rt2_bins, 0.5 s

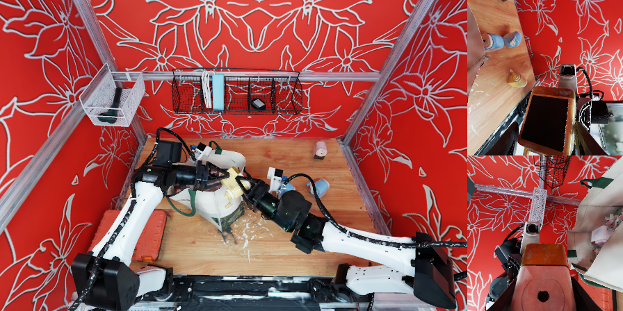R 238 46 319, 67 74 3, 14 -8 -99, 48. L 254 99 320, 9 -96 -26, -22 -27 94, 56. Camera -135 67 880, 65 0 -76, 0 -100 0

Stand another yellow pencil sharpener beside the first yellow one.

0 128 128 127 127 128 128 241 128 130 129 128 128 128 48
